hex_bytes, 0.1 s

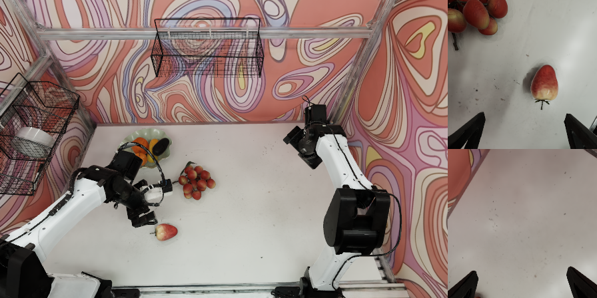R 262 704 554, 1 88 48, 68 34 -64, 95. L -241 752 357, 29 95 11, 37 -1 -93, 88. Camera 883, -1 78 63, 100 1 0

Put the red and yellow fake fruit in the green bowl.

80080080080080080001F7D38798577D17F4843102
